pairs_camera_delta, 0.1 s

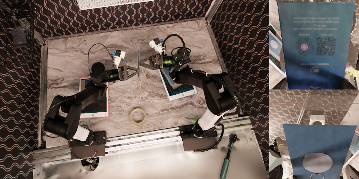R 36 -128 761, -100 6 -6, -7 -10 99, 91. L 11 -91 768, 98 -18 6, 7 8 -99, 75. Camera 918, -2 -31 -95

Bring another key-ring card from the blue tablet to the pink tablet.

R: position x=+47 y=-2 z=+10 rotation rx=-0.3 ry=+2.9 rz=+5.9 grip=+1 | L: position x=-12 y=+3 z=+6 rotation rx=+0.4 ry=-2.9 rz=+0.0 grip=-13
